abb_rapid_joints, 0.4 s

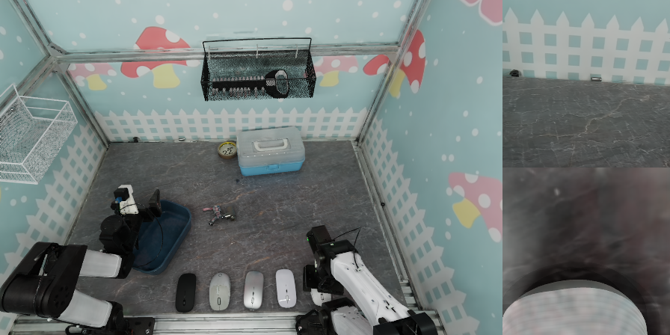R joints 12 58 26 -61 1 19, 107 -284 16, -5 -2 -100, -12 -99 2, 63. L joints -5 88 13 71 -3 -5, 373 279 142, 100 -4 -5, -3 -100 7, 93. Camera -120 -81 888, 63 0 -78, -1 -100 -1
T_ROB_R: MoveAbsJ [12.3,58.4,26.1,-60.6,0.5,19.1], vmax, fine, tool0;
T_ROB_R: g_MoveTo 62.6;
T_ROB_L: MoveAbsJ [-5.2,87.8,13.1,71.5,-2.8,-4.5], vmax, fine, tool0;
T_ROB_L: g_MoveTo 92.8;

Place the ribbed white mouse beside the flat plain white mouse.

T_ROB_R: MoveAbsJ [12.1,57.6,25.7,-58.5,0.4,20.0], vmax, fine, tool0;
T_ROB_R: g_MoveTo 56.6;
